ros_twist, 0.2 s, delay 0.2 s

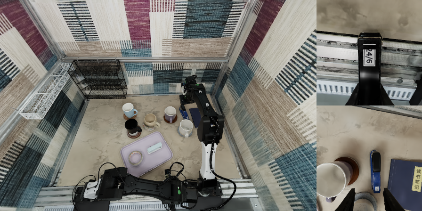R 518 -262 168, 40 8 -91, 19 -98 -1, 43. L -25 -115 36, 7 2 -100, 11 -99 -1, 24. Camera -103 -59 901, 63 -1 -78, -4 -100 -1

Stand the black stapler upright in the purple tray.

right_twist: {linear: {x: 0.000, y: 0.000, z: 0.000}, angular: {x: 0.00, y: 0.00, z: 0.00}}
right_gripper: {position: 0.044}
left_twist: {linear: {x: 0.209, y: 0.068, z: 0.041}, angular: {x: 0.03, y: -0.03, z: -1.28}}
left_gripper: {position: 0.000}
